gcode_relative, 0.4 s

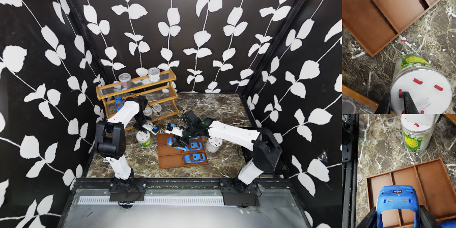R 205 54 146, -4 66 -75, 98 -11 -15, 50. L 291 225 114, -9 -16 -98, -84 54 -1, 17. Camera -158 75 873, 61 0 -79, 1 -100 1

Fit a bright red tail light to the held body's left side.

T1 G91 G1 X-0.2 Y0.2 Z0.8 A0.1 B0.1 C-0.1 S9.3
T2 G91 G1 X-1.4 Y2.1 Z-0.1 A0.6 B1.4 C0.3 S16.6
